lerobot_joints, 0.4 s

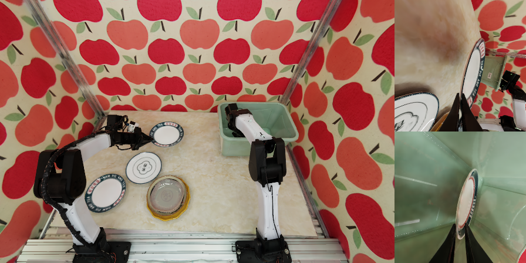R joints 9 131 112 -61 39 -19, 489 -332 91, 23 -60 -76, 31 -70 64, 17. L joints 0 112 77 -20 47 -43, 460 177 106, 38 -74 -56, 26 -49 83, 5. Camera -54 -55 793, 63 0 -77, 0 -100 0
{"right_j1.pos": 9.0, "right_j2.pos": 130.6, "right_j3.pos": 112.1, "right_j4.pos": -60.9, "right_j5.pos": 38.5, "right_j6.pos": -18.8, "right_grip.pos": 19, "left_j1.pos": 0.2, "left_j2.pos": 112.3, "left_j3.pos": 76.9, "left_j4.pos": -20.0, "left_j5.pos": 47.3, "left_j6.pos": -43.3, "left_grip.pos": 5}

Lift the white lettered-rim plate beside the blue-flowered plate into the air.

{"right_j1.pos": 9.0, "right_j2.pos": 132.3, "right_j3.pos": 112.0, "right_j4.pos": -61.0, "right_j5.pos": 34.5, "right_j6.pos": -19.6, "right_grip.pos": 54, "left_j1.pos": -4.0, "left_j2.pos": 108.3, "left_j3.pos": 81.8, "left_j4.pos": -31.4, "left_j5.pos": 51.5, "left_j6.pos": -37.7, "left_grip.pos": 0}
